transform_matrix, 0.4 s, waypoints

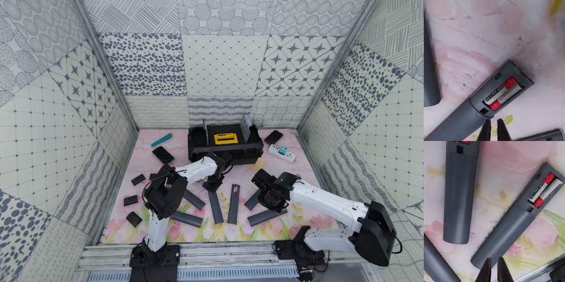R 165 -188 96, 10 -7 -99, -62 -78 -1, 5. L 273 55 54, 2 2 -100, 81 -59 1, 5. Camera -112 91 877, 65 -4 -76, -4 -100 2
right matrix: 0.774 -0.625 0.105 0.165 -0.620 -0.781 -0.075 -0.188 0.128 -0.007 -0.992 0.096; gripper: 0.005
left matrix: 0.587 0.809 0.020 0.273 0.809 -0.587 0.018 0.055 0.026 0.006 -1.000 0.054; gripper: 0.005

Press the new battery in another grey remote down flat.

right matrix: 0.803 -0.590 0.078 0.163 -0.591 -0.807 -0.021 -0.277 0.075 -0.029 -0.997 0.071
left matrix: 0.862 0.483 0.155 0.223 0.491 -0.871 -0.018 -0.018 0.126 0.092 -0.988 0.093; gripper: 0.034
